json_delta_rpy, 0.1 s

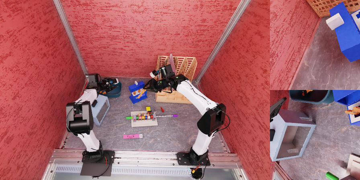R 378 8 264, 20 75 -63, 20 -67 -72, 26. L 465 232 213, 61 -71 -35, -74 -35 -57, 36. Camera -135 86 872, 63 0 -77, 2 -100 2

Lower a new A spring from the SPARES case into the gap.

{"right": {"position": {"x": -2.6, "y": -0.3, "z": 1.2}, "rotation": {"roll": 1.4, "pitch": 1.9, "yaw": -0.2}, "grip": 0.21}, "left": {"position": {"x": -9.1, "y": -9.2, "z": 3.8}, "rotation": {"roll": 0.1, "pitch": -2.3, "yaw": -0.9}}}
